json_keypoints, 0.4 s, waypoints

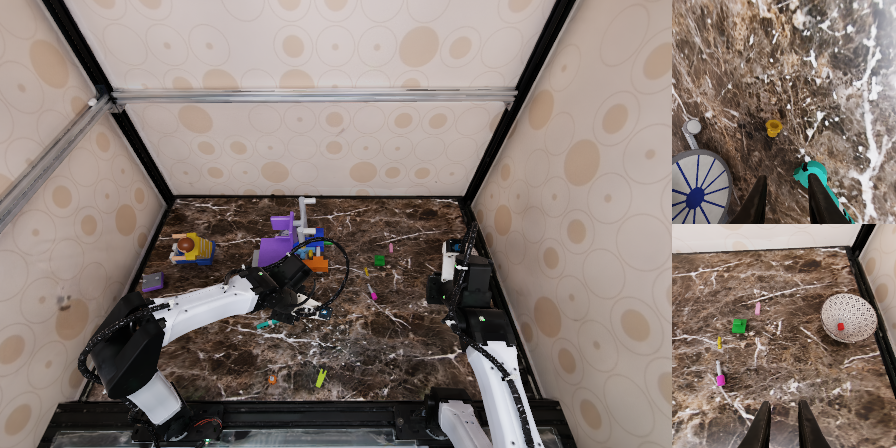R 278 -320 209, 76 -3 -65, -5 -100 -1, 21. L 261 36 76, 25 -23 -94, -91 28 -31, 30. Camera -109 -58 888, 64 -1 -77, 0 -100 1
{"right": {"points": [187.6, -315.8, 287.8, 279.2, -299.2, 209.4, 277.1, -340.3, 209.0]}, "left": {"points": [231.6, 63.9, 188.8, 238.6, 43.1, 68.3, 283.8, 29.1, 83.6]}}

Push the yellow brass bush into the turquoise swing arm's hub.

{"right": {"points": [187.6, -315.8, 287.7, 279.2, -299.4, 209.3, 277.1, -340.1, 209.0]}, "left": {"points": [216.5, 14.1, 176.2, 242.8, 20.8, 56.5, 283.2, -4.0, 74.8]}}
